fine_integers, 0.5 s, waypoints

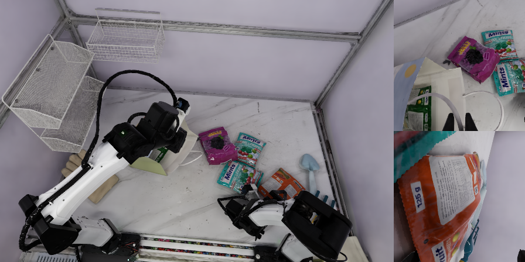R 196 -292 50, 65 -65 -39, 29 -25 92, 91. L 302 81 304, 60 -35 -72, -50 -87 1, 8. Camera -100 6 942, 55 3 -84, 8 -100 2
19553,-29219,5007,18358,7919,4900,9090,30247,8112,30418,26564,-7004,10590,761

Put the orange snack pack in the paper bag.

21686,-30015,4754,18485,8015,5105,9196,30219,8124,30313,26565,-7004,10654,318
